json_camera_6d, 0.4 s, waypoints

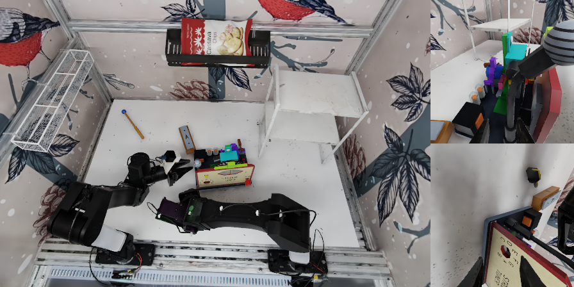R -83 191 858, -5 -19 98, -23 -95 -20, 38. L -103 82 891, 90 -23 36, 39 79 -48, 27. Camera 932, 0 -54 -84
{"right": {"position": [-0.083, 0.191, 0.858], "rotation": [-0.971, 0.239, -0.007, -0.232, -0.952, -0.199], "gripper": 0.038}, "left": {"position": [-0.103, 0.082, 0.891], "rotation": [0.176, -0.571, -0.802, 0.390, 0.788, -0.476], "gripper": 0.027}}

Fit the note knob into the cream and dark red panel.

{"right": {"position": [-0.083, 0.191, 0.858], "rotation": [-0.971, 0.238, -0.007, -0.232, -0.952, -0.200], "gripper": 0.039}, "left": {"position": [-0.187, 0.113, 0.937], "rotation": [0.353, -0.647, -0.676, 0.668, 0.680, -0.302], "gripper": 0.027}}
